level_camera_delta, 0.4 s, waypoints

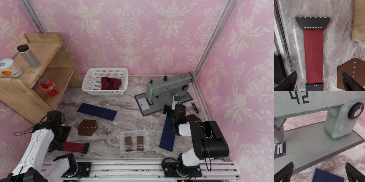R 247 774 503, 4 42 90, 100 0 -5, 95. L -432 778 264, -21 97 9, 9 -7 99, 82. Camera 867, 0 77 63, 100 0 0

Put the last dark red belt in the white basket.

R500500500 L502506487492500499501
